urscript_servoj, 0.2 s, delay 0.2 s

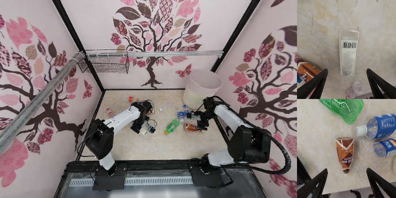R joints -8 89 65 -65 -10 -85, 266 -316 108, 3 17 -99, 97 -23 -1, 88. L joints -37 101 77 -67 0 88, 251 114 103, -1 2 -100, -82 57 2, 89. Camera -55 59 799, 64 -1 -77, -2 -100 0
servoj([-0.1449, 1.5570, 1.1270, -1.1370, -0.1707, -1.4813]) # right
rq_move(5) # right
servoj([-0.6493, 1.7591, 1.3516, -1.1753, 0.0049, 1.5401]) # left
rq_move(1) # left

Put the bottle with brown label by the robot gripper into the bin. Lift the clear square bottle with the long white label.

servoj([-0.1194, 1.5650, 1.0155, -0.9678, -0.1672, -1.4578]) # right
rq_move(0) # right
servoj([-0.6511, 1.7757, 1.2456, -1.0223, 0.0102, 1.5616]) # left
rq_move(0) # left
